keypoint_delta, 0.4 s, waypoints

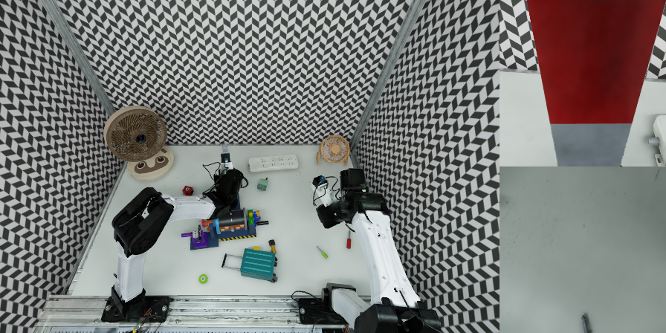R 233 686 361, -17 91 38, 91 0 42, 16. L -96 712 582, -12 24 96, 99 1 12, 18. Camera 871, -1 77 64, 100 1 0

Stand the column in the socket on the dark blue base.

R499501500497499498505499502 L500527498486498498514498502
